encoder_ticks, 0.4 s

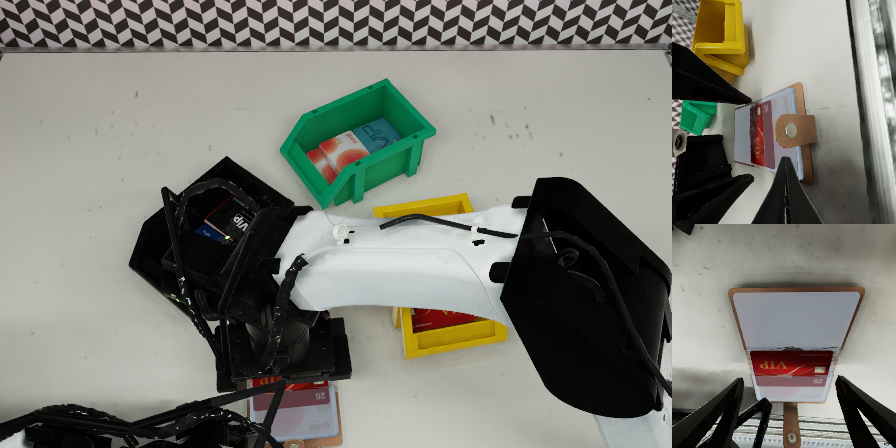R joints 66 118 89 -59 1 61, 158 54 36, 3 1 -100, 11 -99 0, 89. L joints -88 59 6 6 -31 29, 100 82 21, 54 -55 -64, -76 1 -65, 0. Camera -122 -3 715, 58 0 -81, 0 -100 0
2801,3391,3056,1380,2064,2740,89,1050,2722,2118,2111,1691,2376,0

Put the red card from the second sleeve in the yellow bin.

2782,3401,3061,1386,2069,2727,94,1050,2724,2122,2094,1692,2377,0
